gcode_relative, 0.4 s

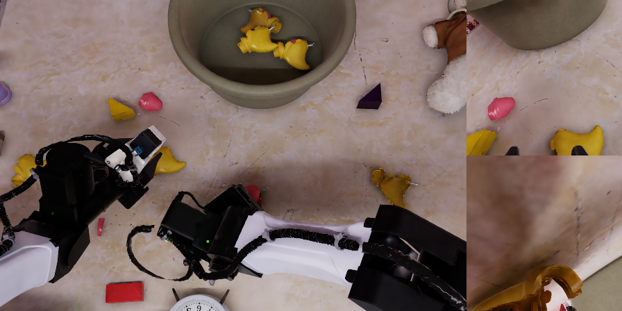R 255 14 34, 65 -12 -75, 63 64 44, 36. L 323 180 90, 76 -44 -49, -63 -69 -37, 37. Camera -7 -1 850, 39 4 -92, 2 -100 -4

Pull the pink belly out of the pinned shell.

T1 G91 G1 X1.6 Y-29.0 Z27.2 A23.7 B-4.0 C-16.5 S31.4
T2 G91 G1 X0.0 Y0.0 Z0.0 A0.0 B0.0 C0.0 S37.3
